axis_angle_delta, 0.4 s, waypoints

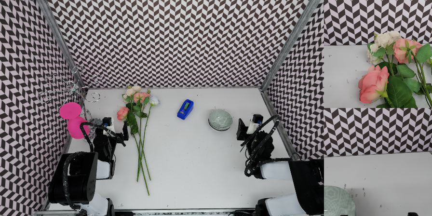R 379 -307 151, 99 -9 -12, -9 -100 1, 45. L 384 304 135, 99 -5 -14, -5 -100 1, 93. Camera -111 82 873, 62 0 -78, -1 -100 -1

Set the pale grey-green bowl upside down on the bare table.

right position: 0.8 3.3 1.1; rotation: -0.51 0.81 0.29 26.5; gripper: 2.6
